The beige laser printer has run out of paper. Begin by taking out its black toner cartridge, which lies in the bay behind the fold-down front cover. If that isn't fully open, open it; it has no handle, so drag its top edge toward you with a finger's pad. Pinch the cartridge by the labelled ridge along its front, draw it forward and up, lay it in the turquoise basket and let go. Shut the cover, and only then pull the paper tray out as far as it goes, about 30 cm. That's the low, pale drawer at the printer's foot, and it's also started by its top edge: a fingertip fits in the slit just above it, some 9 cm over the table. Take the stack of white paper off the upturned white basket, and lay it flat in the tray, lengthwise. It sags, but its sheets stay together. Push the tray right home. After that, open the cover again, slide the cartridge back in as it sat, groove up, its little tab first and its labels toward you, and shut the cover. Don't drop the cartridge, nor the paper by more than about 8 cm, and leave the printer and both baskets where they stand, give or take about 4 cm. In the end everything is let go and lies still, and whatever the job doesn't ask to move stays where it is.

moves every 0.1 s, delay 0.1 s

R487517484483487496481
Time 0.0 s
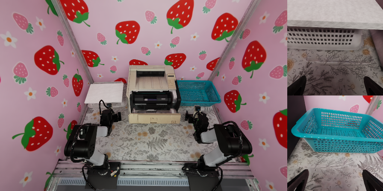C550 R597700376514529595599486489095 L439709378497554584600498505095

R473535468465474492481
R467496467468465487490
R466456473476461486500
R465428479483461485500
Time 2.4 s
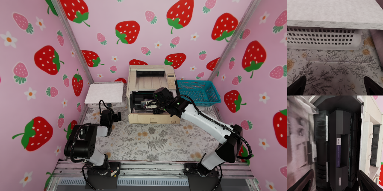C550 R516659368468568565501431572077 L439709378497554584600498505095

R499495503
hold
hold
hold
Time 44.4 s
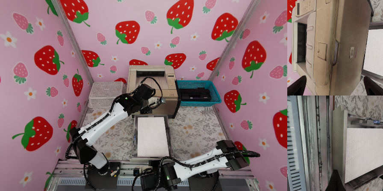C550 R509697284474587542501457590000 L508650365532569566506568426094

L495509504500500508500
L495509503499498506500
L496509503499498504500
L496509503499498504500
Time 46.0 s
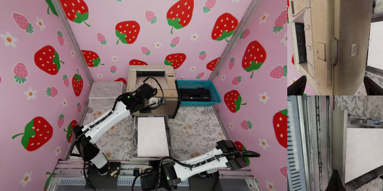C550 R509697284474587542501457590000 L507652367527570566499568427094

R493509502502500503500
R487518503503500507500
R492534507506500503500
R501545510507499498500
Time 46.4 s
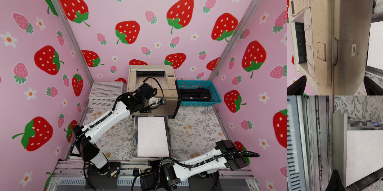C550 R508700284472586543503456590000 L507652367527570566499568427094

R501535513507498498500
R499521514506498500500
R495507517505498502500
R495502519505499502500
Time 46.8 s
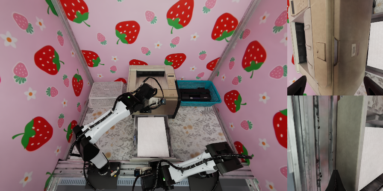C550 R509711287474584547500451587000 L507652367527570566499568427094

R495501523506497501500
R493500525508495501500
R493498540510496501500
R493496556513497501500
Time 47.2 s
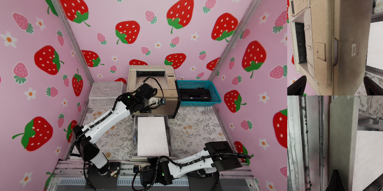C550 R507711292472582549498448585000 L507652367527570566499568427094

R494494573516500501500
R495491580519500501500
R496490581520500501500
R497489581521500500500
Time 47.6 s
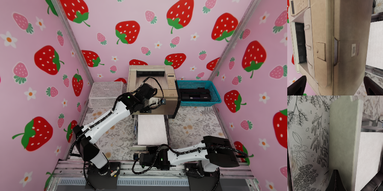C550 R507712312473578556498441581000 L507652367527570566499568427094

R501491582522503498500
R505493582522505495500
R505493582521507494500
R504492581519509493500
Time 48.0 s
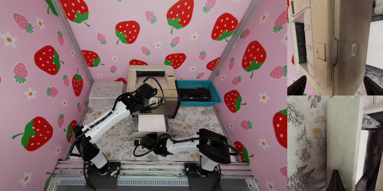C550 R508713335478570568498430572000 L507652367527570566499568427094

R497487573517509495500
R493483566515508498500
R494483553513506500500
R494483545511504502500
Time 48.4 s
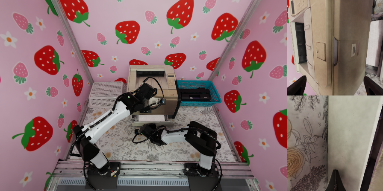C550 R510715355489564576497424565000 L507652367527570566499568427094

R495483537510503503500
R495482533510503504500
R495481530510503505500
R495480529510504506500
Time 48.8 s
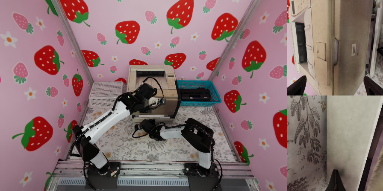C550 R510714363492561578496421561000 L507652367527570566499569427094

R496481528509504506500
R497481527509505506500
R497481523508504506500
R496483519508504506500
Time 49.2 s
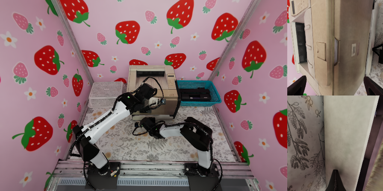C550 R511714367492559580498420559000 L507652367527570566499569427094

R496484515507503505500
R496485514507503505500
R496485514506503505500
R496485514506503505500
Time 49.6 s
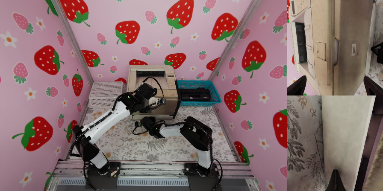C550 R511713368493559581498419559000 L507652367527570566499569427094

R496486513506502505500
R496487511505502504500
R496487511505502505500
R505494497496498503500 L503505510502501499500
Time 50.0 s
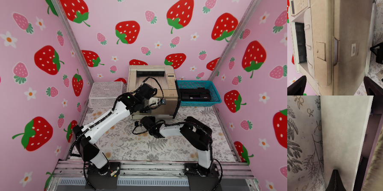C550 R511713368493558581498419558000 L507652367527570566499568427094

R515501484488494502500 L506510520503502498500
R538497468479492501500 L505517526503502498500
R559494453473490499500 L503522530502500499500
R568490445471487498500 L503529523499500501500
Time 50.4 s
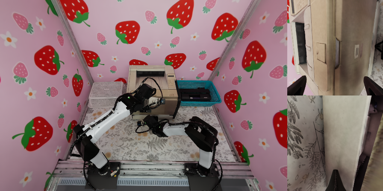C550 R518711366491565576499424565000 L507654370528569567500570429094

R570492444470486498500 L504535514496501503500
R571497449471485497500 L501539503492502505500
R572501453472484496500 L497541496489503506500
R571500464475484496540 L494545490486503509500
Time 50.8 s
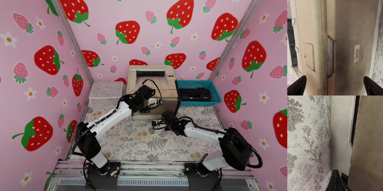C550 R542701358487577562497437577000 L506662373526571565498568426094

R569498473477484498540 L492552485483503511500
R564497488479485500540 L490561481480503513500
R557491501481486503533 L488571476477503516500
R547485516484486508525 L488571471478503516500
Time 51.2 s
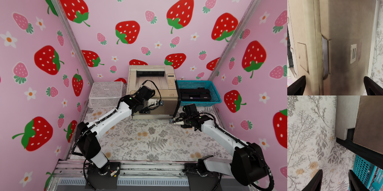C550 R571697358490586550496450586055 L506663372526572565498567426095

R542488524485486510509 L489571465478503516500
R536494528485487513500 L492561469487502515500
R531496532486488515500 L494551472495502513500
R525497537488489517500 L495549459506503512500
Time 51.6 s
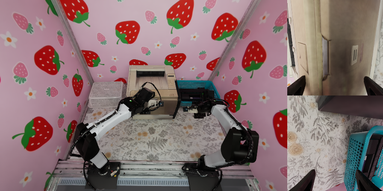C550 R594691373486590542497458590072 L507664373526567570500572431095

R522498540489491518500 L495546448516505511500
R517501544490493518500 L496542443525505509500
R515503548491495518500 L497537449531504507500
R510508546493496516500 L494549456529502509500
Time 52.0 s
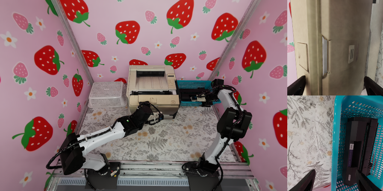C550 R610689395479590538499461592072 L506667357531544584500589454095

R506512542494497515500 L491558459526501511500
R499512529496497513500 L490559468519499512500
R495509521497497511500 L489557476513498513500
R487506503496497511500 L489545486508495512500
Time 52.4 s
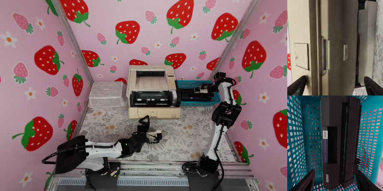C550 R621692415476588542501457590072 L506678342535517592500598482095

R483503493495496510500 L489542489504495511500
R479504485493496511500 L488540490500495512500
R480503487494496510500 L488536491500495512500
R481503489495497510500 L493522485500496508500
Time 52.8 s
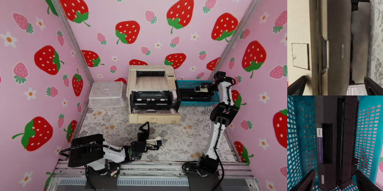C550 R621692417476588542501457590072 L506685336535511593498599489095

R481505490495497510500 L500507479501498502500
R483505491495497509500 L505495478501500497500
R487505493496498507500 L508488479501502494500
R491504496498498505500 L504490489501499495500
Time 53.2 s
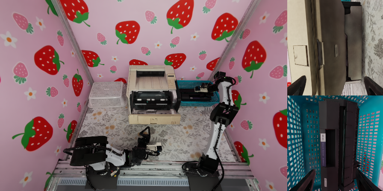C550 R619692415470587539502460592072 L507687329536511592496599490095

R496501499 L502495496500498497500
hold
hold
L502500501
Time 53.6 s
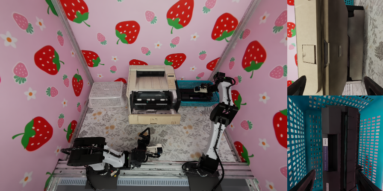C550 R617692414466586538502461592072 L507685327537509592499600491095

L502500501
L502500500
L503500500
L502502500
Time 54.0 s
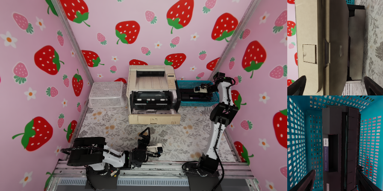C550 R617693414466586537502461592072 L507685328536509593500600490095

L501502500
L500503500
hold
hold
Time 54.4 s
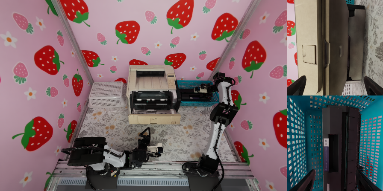C550 R617693414466586537502461592072 L507685328535509593500600490095

hold
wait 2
R501508504500501499500
R502516509501501498500
R502526509499501498500
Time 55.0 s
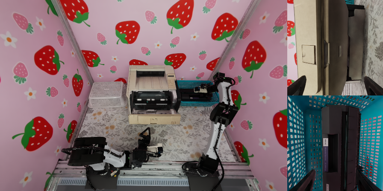C550 R617694415466586538502461592072 L507685328535509593500600490095

R502532508498501499500
R501534506496501499500
R500535504495501499500
R499530504495501499500
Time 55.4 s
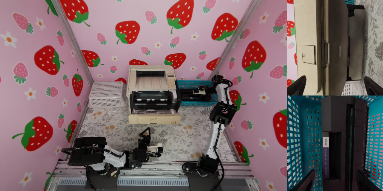C550 R618702416466587536502462593072 L507685328535509593500600490095

R499526504496501499500
R498517504497501499500
R499509504
R500502503
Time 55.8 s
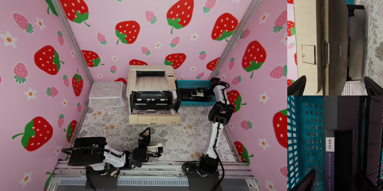C550 R617709417466588533502466594072 L507685328535509593500600490095

R500500502
R500500502
hold
R499502500
